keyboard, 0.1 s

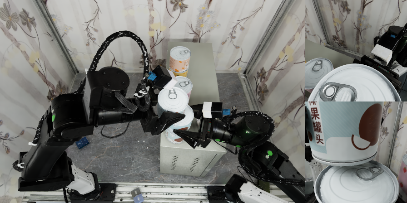R 73 480 258, -95 -7 29, 29 0 96, 74. L 43 393 256, 88 36 31, 34 -1 -94, 74. Camera 926, -2 83 56, 100 2 0

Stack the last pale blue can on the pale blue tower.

R> x11 L> d6 f1 w1 x16
